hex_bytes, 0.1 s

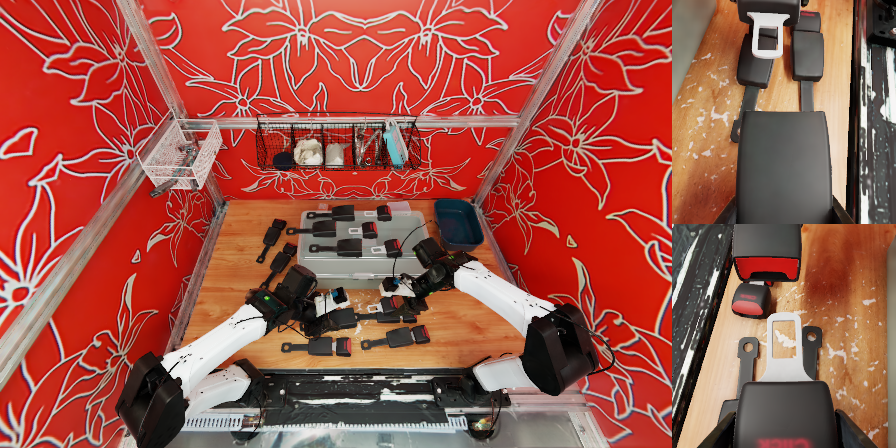R 159 752 328, -66 73 -15, -17 5 98, 53. L -6 756 287, 71 70 6, 18 -10 -98, 48. Camera 887, 0 76 65, 100 0 0

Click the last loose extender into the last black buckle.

7F8800802800800800E1380B7FF7FB8077FC7F9F43
